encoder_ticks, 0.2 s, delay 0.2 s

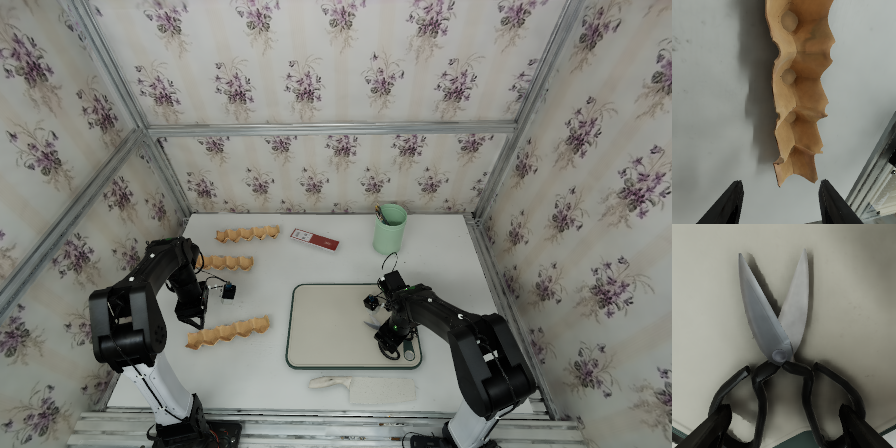R joints 23 99 56 -44 -2 -25, 271 -178 27, 6 6 -100, 75 -66 0, 75. L joints 14 107 80 -78 1 88, 271 367 89, -25 -8 -96, -93 -27 26, 52. Camera -108 -53 916, 67 6 -74, 6 -100 -2
2309,3173,2690,1552,2023,1760,75,2208,3267,2960,1157,2060,3047,52

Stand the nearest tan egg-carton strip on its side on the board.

2309,3173,2690,1552,2023,1760,74,2212,3274,2956,1144,2064,3055,53
